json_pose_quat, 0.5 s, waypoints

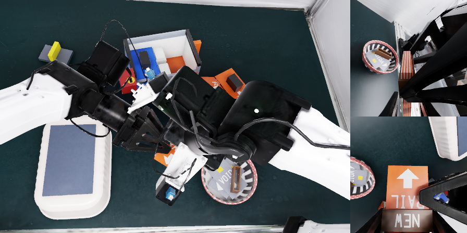R 196 -71 202, 29 17 -94, 46 84 29, 59. L 196 -34 186, -47 -84 -29, -71 16 69, 25. Camera 1 2 714, 43 -10 -90, -5 -99 9
{"right": {"position": [0.196, -0.071, 0.202], "rotation": [0.120, 0.257, 0.951, 0.121], "gripper": 0.059}, "left": {"position": [0.196, -0.034, 0.186], "rotation": [0.591, 0.643, -0.479, 0.079], "gripper": 0.025}}

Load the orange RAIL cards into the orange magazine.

{"right": {"position": [0.194, -0.070, 0.202], "rotation": [0.118, 0.255, 0.952, 0.123], "gripper": 0.018}, "left": {"position": [0.194, -0.036, 0.184], "rotation": [0.589, 0.644, -0.483, 0.076], "gripper": 0.000}}
